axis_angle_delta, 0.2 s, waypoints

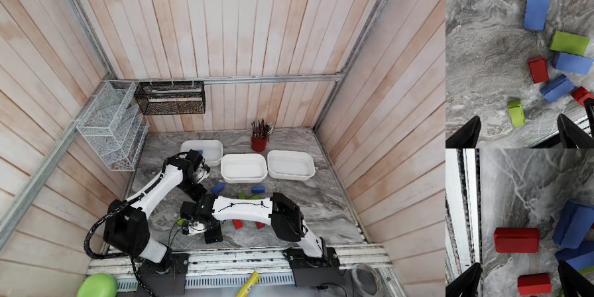R 110 100 67, 0 -1 -100, 99 16 -1, 86. L 253 182 127, 6 -5 -100, -65 -76 0, 82. Camera -121 48 897, 63 0 -78, -3 -100 -2

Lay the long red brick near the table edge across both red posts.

right position: -0.1 -0.2 -2.1; rotation: -0.28 0.63 -0.73 0.3; gripper: 8.6
left position: 0.0 0.0 0.0; gripper: 8.3
